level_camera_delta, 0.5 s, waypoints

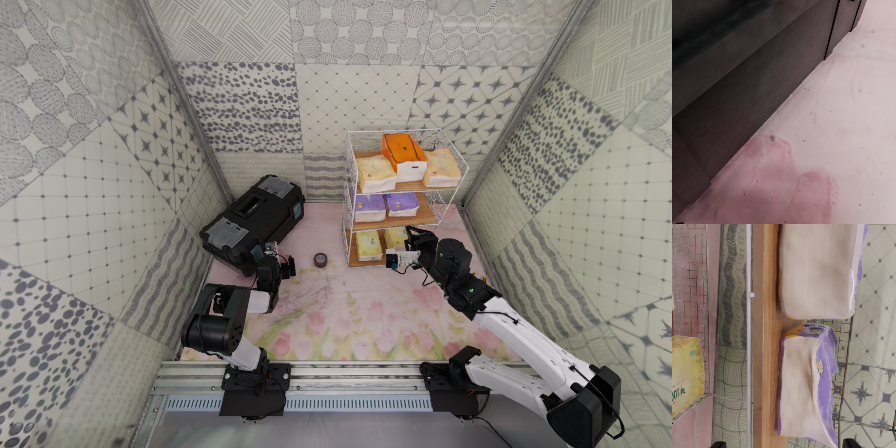R 230 604 448, -30 26 92, -9 -96 25, 52. L -215 830 496, -7 47 88, 100 -3 9, 93. Camera 892, 1 77 63, 100 -1 0

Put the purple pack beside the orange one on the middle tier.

R516478478511509503540 L500500500500500500500
